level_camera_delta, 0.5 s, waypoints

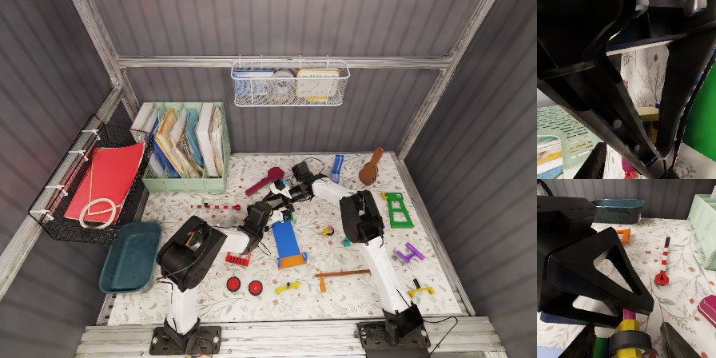R -3 841 540, -92 26 -30, -31 3 95, 55. L -31 842 529, 8 52 85, 14 84 -52, 33. Camera 894, 0 78 63, 100 0 0

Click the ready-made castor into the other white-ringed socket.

R524500505497500496501 L486477459497497504499
